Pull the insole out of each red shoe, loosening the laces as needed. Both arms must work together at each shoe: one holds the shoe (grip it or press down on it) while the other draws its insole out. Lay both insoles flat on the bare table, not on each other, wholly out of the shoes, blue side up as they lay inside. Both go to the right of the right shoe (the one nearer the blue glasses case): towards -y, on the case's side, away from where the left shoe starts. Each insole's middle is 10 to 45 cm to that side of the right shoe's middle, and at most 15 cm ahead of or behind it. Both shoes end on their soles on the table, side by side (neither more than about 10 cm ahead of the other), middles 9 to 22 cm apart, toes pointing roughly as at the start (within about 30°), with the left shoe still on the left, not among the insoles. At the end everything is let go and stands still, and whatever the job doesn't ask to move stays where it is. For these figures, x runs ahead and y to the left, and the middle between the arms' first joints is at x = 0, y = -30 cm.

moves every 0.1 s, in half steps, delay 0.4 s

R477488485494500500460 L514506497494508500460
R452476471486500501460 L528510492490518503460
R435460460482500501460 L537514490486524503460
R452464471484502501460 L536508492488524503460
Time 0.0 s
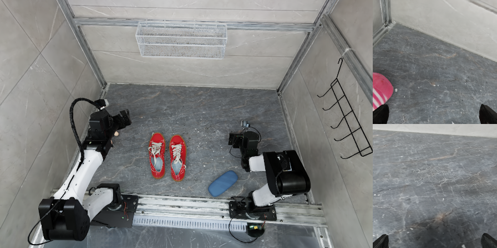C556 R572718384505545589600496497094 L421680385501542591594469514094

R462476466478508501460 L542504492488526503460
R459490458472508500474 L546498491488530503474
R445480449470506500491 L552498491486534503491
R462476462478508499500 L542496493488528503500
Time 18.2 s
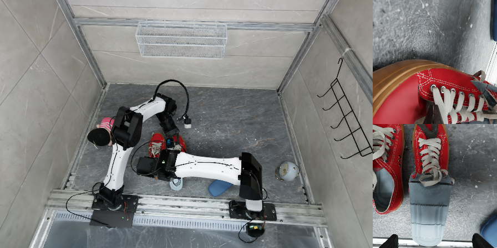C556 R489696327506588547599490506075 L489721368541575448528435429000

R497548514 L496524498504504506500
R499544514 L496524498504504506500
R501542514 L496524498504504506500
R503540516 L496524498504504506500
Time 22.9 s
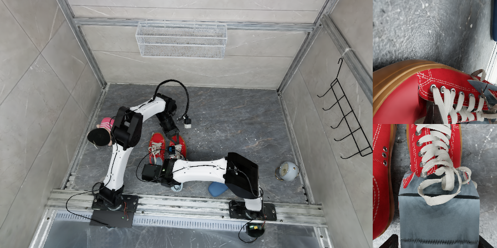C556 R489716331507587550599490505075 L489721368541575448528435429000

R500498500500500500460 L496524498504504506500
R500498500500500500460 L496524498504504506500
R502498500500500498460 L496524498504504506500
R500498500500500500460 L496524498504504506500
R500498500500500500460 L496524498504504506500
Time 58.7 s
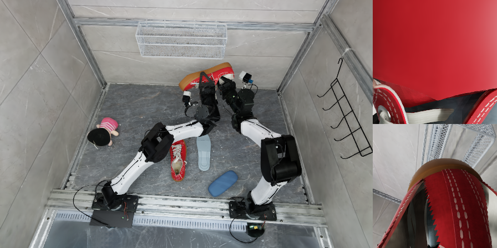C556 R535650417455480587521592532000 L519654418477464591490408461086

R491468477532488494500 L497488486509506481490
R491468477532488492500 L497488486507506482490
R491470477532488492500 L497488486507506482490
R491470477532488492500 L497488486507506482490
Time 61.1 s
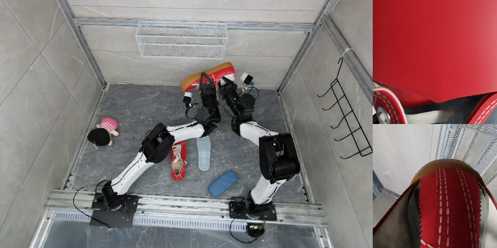C556 R536648415455468584514590541000 L520654416478462590484410459086

R492476458529488482500 L482484505502496494490
R490476463529488480500 L478486507502494494490
R490478465529490480500 L482486505502496496490
R490478465529490480500 L482486503502496496490
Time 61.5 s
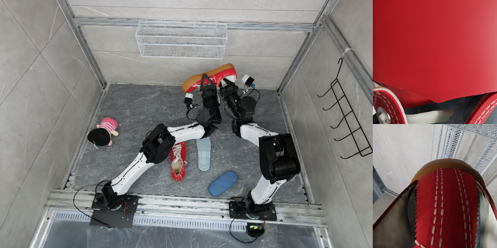C556 R538648413456467584513590542000 L522654415480462590483410459086

R490478465527490480500 L484488505
R488482467527492480500 L484490505
R484486473523492481500 L486492505
R477490479521492481500 L492494504496496502490
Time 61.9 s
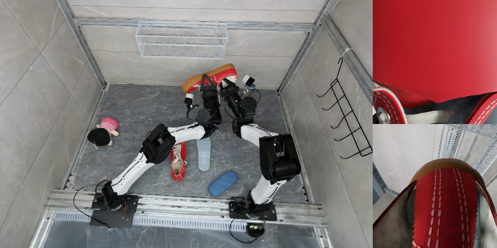C556 R538648413455466583512589544000 L522654415480462590482411458086

R471486480519492483500 L504500504492496508490
R469482480517490487500 L514506503489498513490
R475486483513492491500 L516508503489498515490
R481490489510494493500 L514510503489498515490
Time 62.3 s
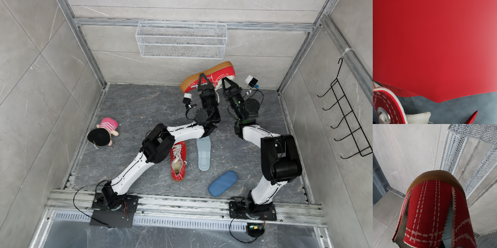C556 R541648411456464582514588546000 L518652415476459588475415454086

R484494493506494498500 L512508503491498515490
R488498497 L510504501493500512490
R490500499 L508502502496500508490
R496498500 L506502500
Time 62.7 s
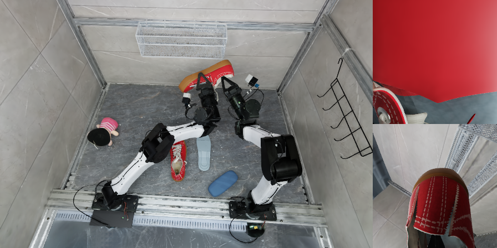C556 R539646410452461579518583552000 L518652416475461589476414455086

R500496500 L506506500
R502496500 L506508500
R502496502 L504506498
R502496502 L504506498
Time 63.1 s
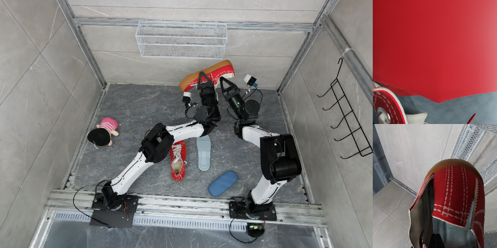C556 R537646409450461577518582554000 L518652416476462590481412458086

R502496502 L504506498
R502496502 L504506498
R502496502 L504506498
R502496502 L504506500
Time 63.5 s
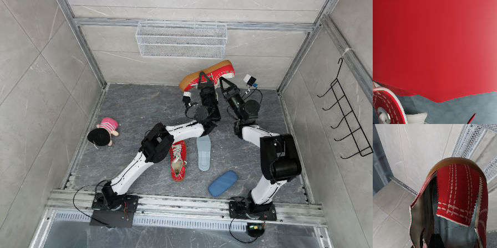C556 R537646409450461577517583554000 L518652417476462590481411458086

R502496502 L502506500
R502496500 L502506500
R504504504494504498500 L502506500
R506514508488506497500 L502504500
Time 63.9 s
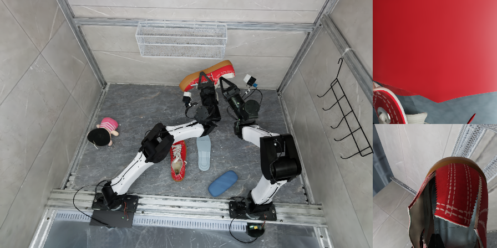C556 R537646409450461577517583553000 L519652416476462590481411458086

R507518510486508497528 L502504500
R507520510486508495528 L502504502
R506510508490508497520 L502504502
R504504506494506496500 L502504502
R500496506496504496500 L502502502
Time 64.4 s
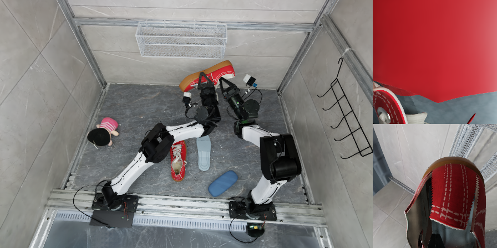C556 R537648410450464578517585550008 L519652416477462590481412458086

R498492508 L502502502
R497490512 L502502502
R495494514 L502504502
R495500514496504498500 L502502502
